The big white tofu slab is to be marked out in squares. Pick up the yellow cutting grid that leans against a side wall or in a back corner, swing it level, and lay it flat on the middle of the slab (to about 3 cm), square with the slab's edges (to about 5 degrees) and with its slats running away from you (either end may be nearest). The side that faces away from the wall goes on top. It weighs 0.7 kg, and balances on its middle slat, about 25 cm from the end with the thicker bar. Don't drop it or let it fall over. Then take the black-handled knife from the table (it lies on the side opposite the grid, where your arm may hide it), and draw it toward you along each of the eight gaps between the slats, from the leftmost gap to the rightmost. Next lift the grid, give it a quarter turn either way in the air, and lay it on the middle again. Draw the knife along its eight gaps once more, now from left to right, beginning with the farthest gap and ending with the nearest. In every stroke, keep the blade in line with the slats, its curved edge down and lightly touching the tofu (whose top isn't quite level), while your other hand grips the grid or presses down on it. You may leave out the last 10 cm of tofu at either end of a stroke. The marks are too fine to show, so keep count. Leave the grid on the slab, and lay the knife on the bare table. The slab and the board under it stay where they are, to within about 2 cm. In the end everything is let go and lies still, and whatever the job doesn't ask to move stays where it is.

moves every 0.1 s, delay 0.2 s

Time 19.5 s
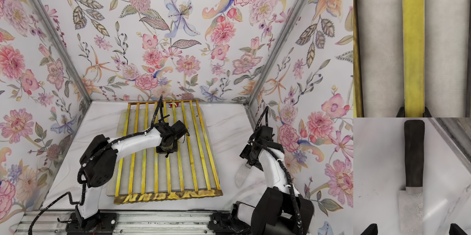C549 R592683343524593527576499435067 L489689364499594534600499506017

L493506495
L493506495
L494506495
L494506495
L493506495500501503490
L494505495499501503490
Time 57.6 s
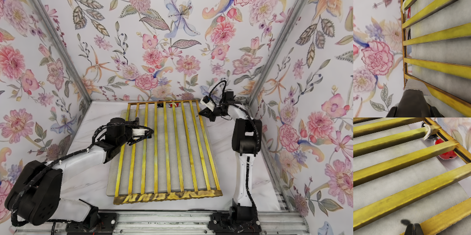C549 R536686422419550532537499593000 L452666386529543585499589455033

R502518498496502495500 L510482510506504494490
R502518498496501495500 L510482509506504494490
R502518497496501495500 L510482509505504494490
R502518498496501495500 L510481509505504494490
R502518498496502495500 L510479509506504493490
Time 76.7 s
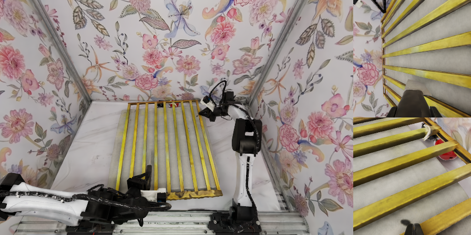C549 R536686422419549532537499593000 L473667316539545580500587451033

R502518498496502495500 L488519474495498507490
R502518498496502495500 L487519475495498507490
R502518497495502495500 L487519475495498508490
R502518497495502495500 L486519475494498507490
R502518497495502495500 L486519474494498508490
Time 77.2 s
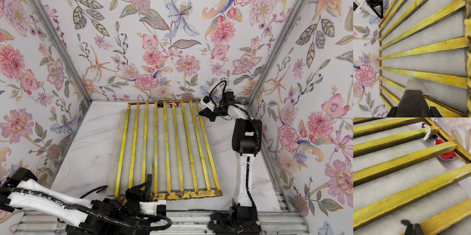C549 R536686422419549532537499593000 L474666307541546579500586449033

R502518498496502495500 L486519474493499508490
R502518498496502495500 L487520477493499508490
R502518498496502495500 L488520480494499508490
R502518497495502495500 L491513487497499506490
R502518497495502495500 L493507491501499505490
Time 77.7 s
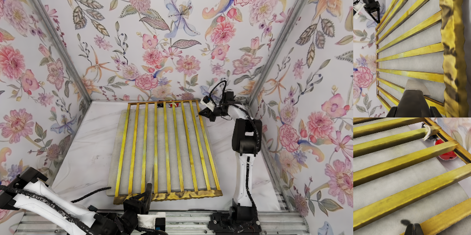C549 R536686422419549532537499593000 L474665298543548577499585447033

R502518497495502495500 L493486497503499505490
R502518498496502495500 L493467500505500506490
R502518498496502495500 L492470504506500507490
R502518498496502495500 L488484507508500509490
R502518497495502495500 L485500508509500511490
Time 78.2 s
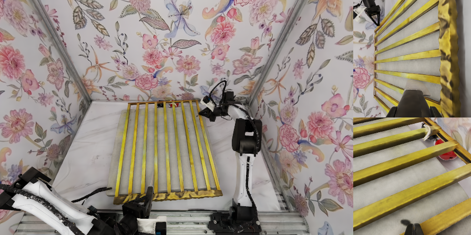C549 R536686422419549532537499593000 L476659293545550574503582443033

R502518497495502495500 L485504508510500511490
R502518497495502495500 L488504506509500510490
R502518498496502495500 L489504506508500509490
R502518498496502495500 L490504506508500508490
R502518498496502495500 L492503505507500506490
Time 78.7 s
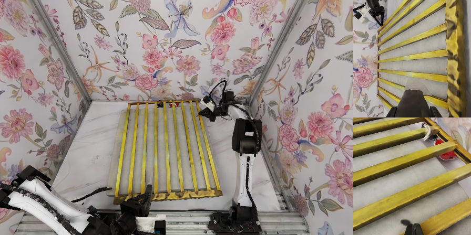C549 R536686422419549532537499593000 L475656294543550575501583444033

R502518497495502495500 L494502504506500505490
R502518497495502495500 L497501503504500503490
R502518497495502495500 L499500502
R502518498496502495500
R502518498496502495500
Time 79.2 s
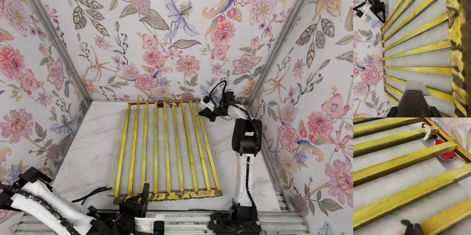C549 R536686422419549532537499593000 L473657295540548578496586450033

R502518498496502495500
R502518497495502495500
R502518497495502495500 L504497505500502499490
R502518497495502495500 L508495510500503499490
R502518498496502495500 L510489522500503498490
R502518498496502495500 L511484532500503497490
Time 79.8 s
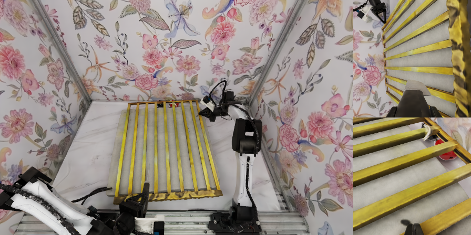C549 R536686422419549532537499593000 L473657296541547578495587451033

R502518498496502495500 L513483538500503496490
R502518497495502495500 L517484538500505496490
R502518497495502495500 L519489522499507497490
R502518497495502495500 L523491520499509496490
R502518498496502495500 L525492524500509495490
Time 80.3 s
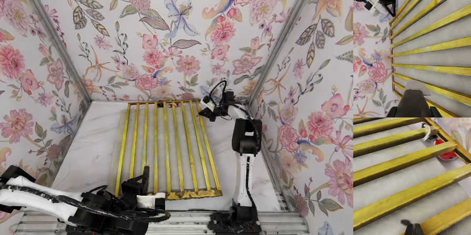C549 R536686422419549532537499593000 L472653312537544581498588453033

R502518498496502495500 L523492527499508493490
R502518498496502495500 L524489531500508492490
R502518497495502495500 L527486531501509490490
R502518497495502495500 L527486536502509489490
R502518497495502495500 L526486525502509489490
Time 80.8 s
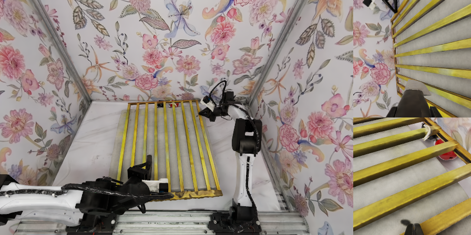C549 R536686422419549532537499593000 L474654326536544582494589455033

R502518498496502495500 L527484526503510489490
R502518498496502495500 L527483530503509489490
R502518498496502495500 L524482540504507489490
R502518497495502495500 L523482530504507489490
R502518497495502495500 L525480529505509488490
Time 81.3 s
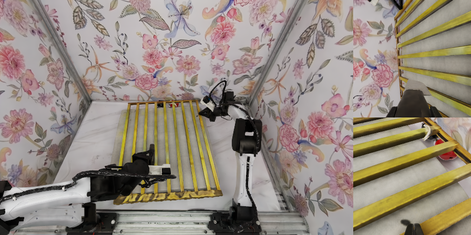C549 R536686422419549532537499593000 L476655339535543583495589455033

R502518497495502495500 L526477533506509487490
R502518498496502495500 L524478542506507487490
R502518498496502495500 L524476532506507488490
R502518498496502495500 L527471532508509487490
R502518497495502495500 L529466537509509485490
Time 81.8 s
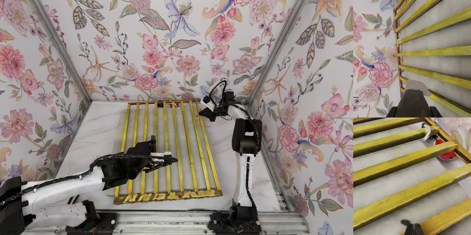C549 R536686422419549532537499593000 L476660353532545584495589454033

R502518497495502495500 L528466547510508485490
R502518497495502495500 L526466536510508486490
R502518498496502495500 L526467535510509487490
R502518498496502495500 L526468538511510487490
R502518498496502495500 L525470547511509487490
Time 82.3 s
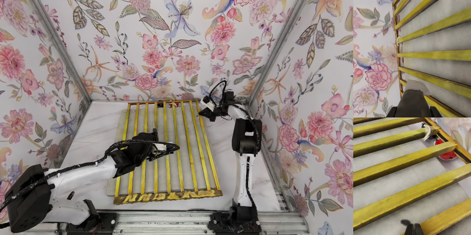C549 R536686422419549532537499593000 L477663366531545584495589454033

R502518497495502495500 L522470537511508488490
R502518497495502495500 L522469533511508488490
R502518497495502495500 L522469530510509488490
R502518498496502495500 L521471532510508489490
R502518498496502495500 L518472530509507490490
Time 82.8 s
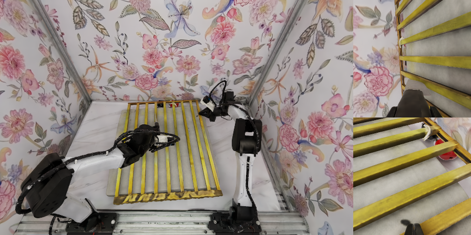C549 R536686422419549532537499593000 L478666378532543584496589455033

R502518498496502495500 L518474525509508490490
R502518497495502495500 L518474519508508490490
R502518497495502495500 L516475516508507491490
R502518497495502495500 L515477514507506492490
R502518498496502495500 L514478515506506492490
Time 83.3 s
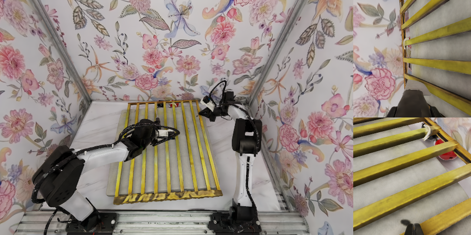C549 R536686422419549532537499593000 L479666386532542585498590457033

R502518498496502495500 L513480515506505493490
R502518498496502495500 L511482515505504493490
R502518497495502495500 L511483514505504493490
R502518497495502495500 L511483512505505493490
R502518497495502495500 L511482510505505493490
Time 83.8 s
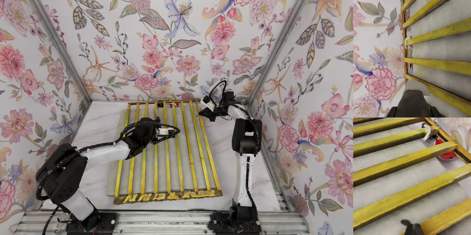C549 R536686422419549532537499593000 L479667388531541586498590457033

R502518498496502495500 L511482509505505493490
R502518498496502495500 L512482509505505493490
R502518498496502495500 L512482509505505493490
R502518497495502495500 L512482508505505493490
R502518497495502495500 L511482507504505493490
R502518497495502495500 L511483504504505493490
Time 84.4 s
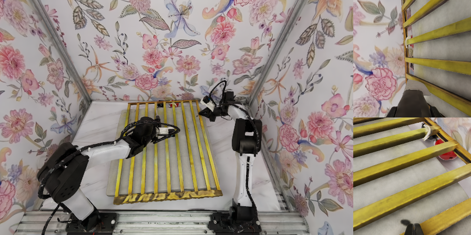C549 R536686422419549532537499593000 L479667390531541586498590457033

R502518498496502495500 L510484503504504494490
R502518498496502495500 L507487502504502496490
R502518498496502495500 L503491501503501498490
R502518497495502495500 L501496501
R502518497495502495500
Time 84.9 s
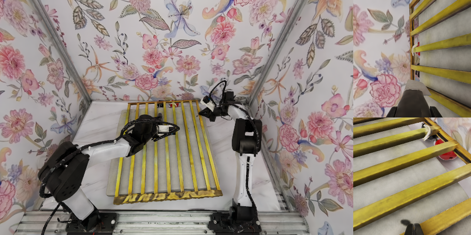C549 R536686422419549532537499593000 L481663391537537585501592460033

R502518497495502495500
R502518498496502495500
R502518498496502495500
R502518498496502495500 L500510499501500499490
R502518497495502495500 L502520499502500497490
R502518497495502495500 L498532495499499499490
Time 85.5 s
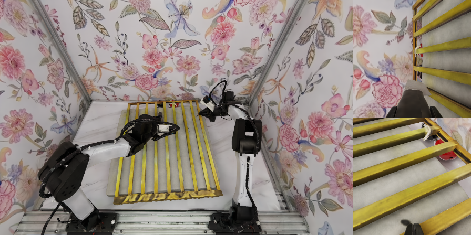C549 R536686422419549532537499593000 L482662391538535586502592461033

R502518497495502495500 L493544490494497502490
R502518498496502495500 L490544479490496506490
R502518498496502495500 L489539470488495507490
R502518498496502495500 L489535468489495508490
R502518497495502495500 L488533457488495508490
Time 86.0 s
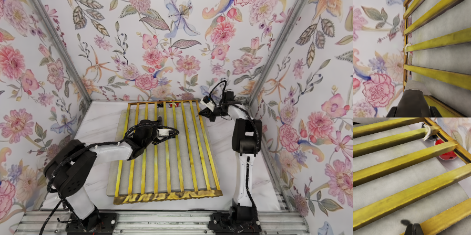C549 R536686422419549532537499593000 L481670390536536586503592460033

R502518497495502495500 L488532448488495509490
R502518497495502495500 L488531451488496509490
R502518498496502495500 L488530450489496509490
R502518498496502495500 L487530449490496509490
R502518498496502495500 L486530454490496509490
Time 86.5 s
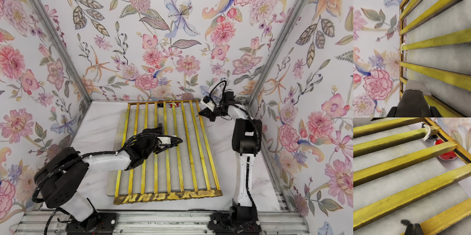C549 R536686422419549532537499593000 L483670377533537587503591460033

R502518497495502495500 L486528451490497509490
R502518497495502495500 L485527451491496509490
R502518497495502495500 L484527456491496509490
R502518498496502495500 L485527454492497509490
R502518498496502495500 L483527454493497509490
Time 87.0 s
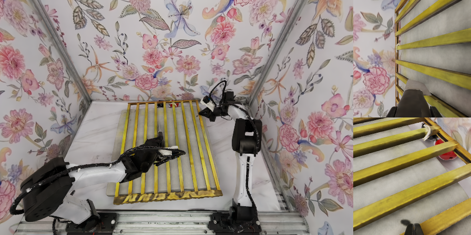C549 R536686422419549532537499593000 L484670362533538586503591458033

R502518498496502495500 L481527459493497510490
R502518497495502495500 L482526457493498510490
R502518497495502495500 L482526455494498510490
R502518497495502495500 L481526461494498510490
R502518498496502495500 L483523459495499509490
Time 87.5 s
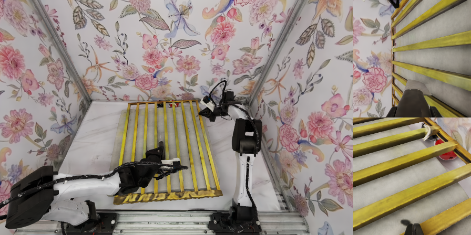C549 R536686422419549532537499593000 L485669348533539586502590457033

R502518498496502495500 L484519459495499508490
R502518498496502495500 L483519465495499508490
R502518497495502495500 L483519462495499508490
R502518497495502495500 L483519461496499508490
R502518497495502495500 L483520467496499508490
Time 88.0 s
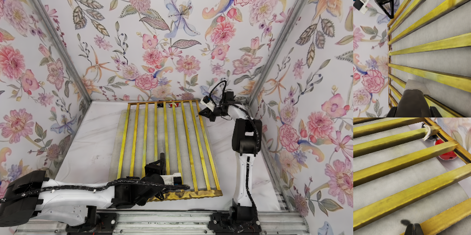C549 R536686422419549532537499593000 L486669332537540584502590456033

R502518498496502495500 L484520464496500509490
R502518498496502495500 L485521462495501509490
R502518498496502495500 L484522469496501509490
R502518497495502495500 L484521467496501509490
R502518497495502495500 L484519465496500508490
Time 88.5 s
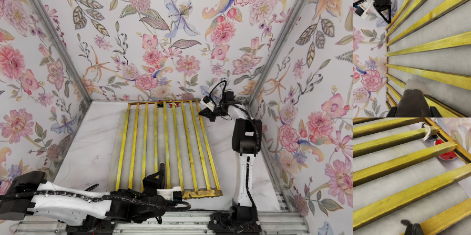C549 R536686422419549532537499593000 L487669317540540582502589455033

R502518497495502495500 L485518459496501508490
R502518498496502495500 L484517457496502507490
R502518498496502495500 L483517463496501506490
R502518498496502495500 L483516466496501506490
R502518497495502495500 L487499478500500505490
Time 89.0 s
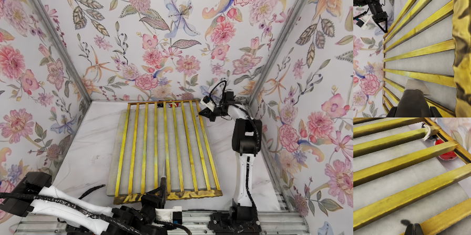C549 R536686422419549532537499593000 L488668303544540580502589454033

R502518497495502495500 L490481486503500504490
R502518497495502495500 L490467507504498505490
R502518498496502495500 L489455523505498506490
R502518498496502495500 L490463538506499506490
R502518498496502495500 L490472548507499507490
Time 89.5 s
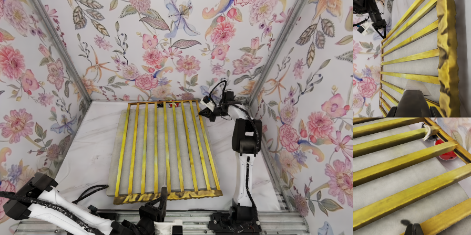C549 R536686422419549532537499593000 L489662294547542577503587451033

R502518497495502495500 L494487545507501508490
R502518497495502495500 L501500541507504511490
R502518497495502495500 L507506539506506511490
R502518498496502495500 L511505540506507508490
R502518498496502495500 L508503527505507506490
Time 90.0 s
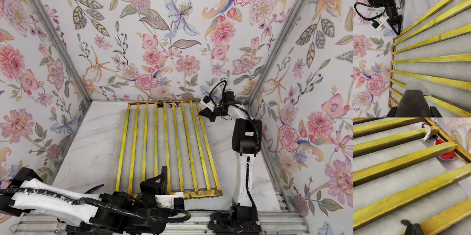C549 R536686422419549532537499593000 L490652311545540580507588452033

R502518498496502495500 L506501526505506505490
R502518497495502495500 L504501530504504504490
R502518497495502495500 L502503540504501504490
R502518497495502495500 L500506533503501505490
R502518498496502495500 L502509530503502506490
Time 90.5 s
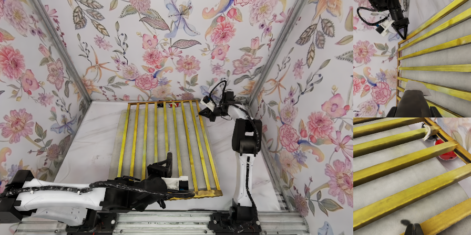C549 R536686422419549532537499593000 L494650326547537580505589456033

R502518498496502495500 L503509532502502505490
R502518498496502495500 L501507540502501504490
R502518497495502495500 L501506532502501504490
R502518497495502495500 L504504531502502503490
R502518497495502495500 L507502532503503502490
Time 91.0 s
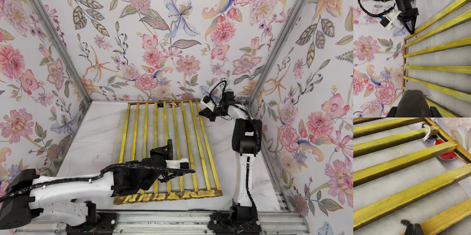C549 R536686422419549532537499593000 L494651342543536582505591458033

R502518498496502495500 L507501540503501501490
R502518498496502495500 L506500532503501501490
R502518498496502495500 L507500532503502501490
R502518497495502495500 L507500534503503500490
R502518497495502495500 L506502542503502500490
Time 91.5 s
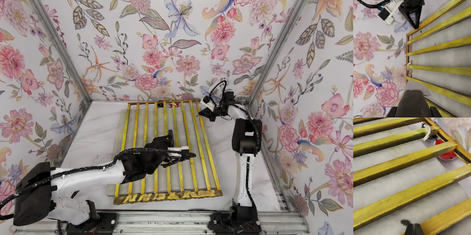C549 R536686422419549532537499593000 L496654356542536584503591459033

R502518497495502495500 L505502533
R502518498496502495500 L506502531502503501490
R502518498496502495500 L508502533503503500490
R502518498496502495500 L507503539503503500490
R502518497495502495500 L504505533503502500490
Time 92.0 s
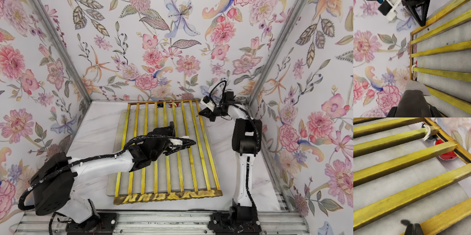C549 R536686422419549532537499593000 L498656372542534584503592461033

R502518497495502495500 L500507526501501501490
R502518497495502495500 L499506520
R502518498496502495500 L499505519501500501490
R502518498496502495500 L497507517500499502490
R502518498496502495500 L497507514
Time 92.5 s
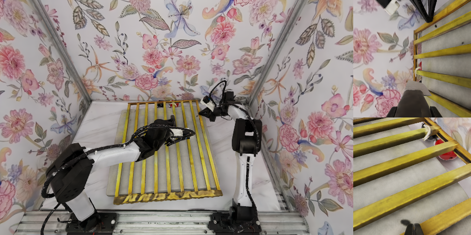C549 R536686422419549532537499593000 L498659383541533585504592462033

R502518497495502495500 L497506511
R502518497495502495500 L497506510500500502490
R502518497495502495500 L497506509
R502518498496502495500 L498506509500499502490
R502518498496502495500 L497505509
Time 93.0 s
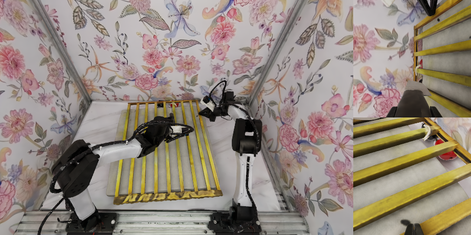C549 R536686422419549532537499593000 L497661388540534585504592462033

R502518498496502495500 L498504508
R502518497495502495500 L498503506
R502518497495502495500 L499502503
R502518497495502495500 L499502502
R502518498496502495500 L499501501
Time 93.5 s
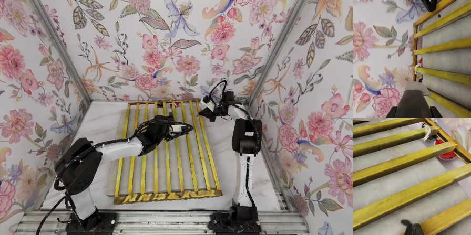C549 R536686422419549532537499593000 L496662391539534586503592462033

R502518498496502495500 L499502501
R502518498496502495500 L499502501
R502518497495502495500 L499502501
R502518497495502495500
R502518497495502495500
R502518498496502495500
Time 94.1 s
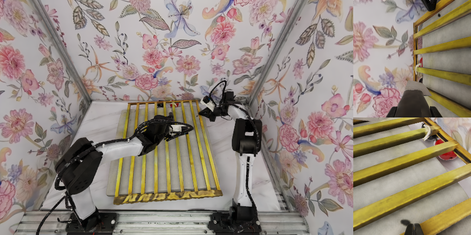C549 R536686422419549532537499593000 L496662391539534586502592462033

R502518498496502495500
R502518498496502495500 L501511501501501499490
R502518497495502495500 L501523503502502498490
R502518497495502495500 L496533499499500499490
R502518497495502495500 L490542493495497502490
R502518498496502495500 L488540480491496506490
R502518498496502495500 L488534471489495507490
